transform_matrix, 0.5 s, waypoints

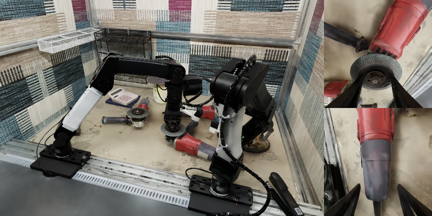R 151 -298 43, 1 53 -85, 93 -31 -18, 76. L 205 -88 102, 3 4 -100, -99 -17 -4, 59. Camera -531 -268 600, 84 26 -48, 29 -96 -1
right matrix: 0.358 0.934 0.013 0.151 0.789 -0.310 0.530 -0.298 0.499 -0.179 -0.848 0.043; gripper: 0.076
left matrix: 0.168 -0.985 0.035 0.205 -0.985 -0.167 0.038 -0.088 -0.032 -0.041 -0.999 0.102; gripper: 0.059

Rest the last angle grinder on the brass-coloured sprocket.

right matrix: 0.521 0.842 0.140 0.162 0.697 -0.514 0.499 -0.313 0.493 -0.162 -0.855 0.094; gripper: 0.094
left matrix: 0.201 -0.974 0.102 0.225 -0.974 -0.209 -0.082 -0.064 0.101 -0.083 -0.991 0.158; gripper: 0.060
